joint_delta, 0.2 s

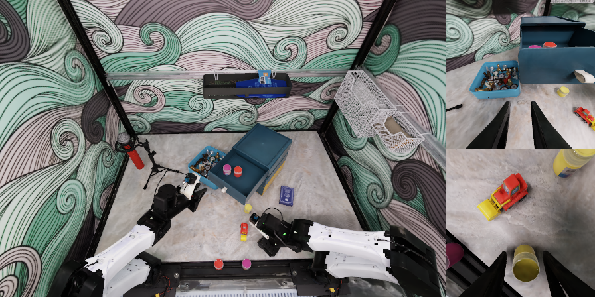R joints 61 64 25 -32 5 14, 116 -125 23, 24 24 -94, 72 -70 1, 56. L joints -24 57 19 17 15 6, 279 127 157, 72 -61 -34, -65 -76 -1, 32. Camera -130 38 871, 65 0 -76, -2 -100 -1

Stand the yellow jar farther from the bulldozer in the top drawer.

R497499494502496489501 L500500500500500500501
